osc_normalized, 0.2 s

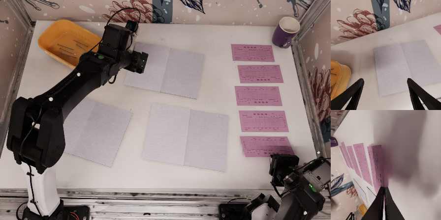R 173 -394 37, 63 -3 -77, -77 7 -64, 1. L 522 74 126, 64 -28 -72, -40 -92 0, 85. Camera -1 -3 854, 39 -4 -92, -2 -100 3

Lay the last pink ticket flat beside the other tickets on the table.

[0.002, 0.011, -0.010, 0.003, -0.005, 0.000, 0.62, 0.000, 0.000, 0.000, 0.000, 0.000, 0.000, -1.00]
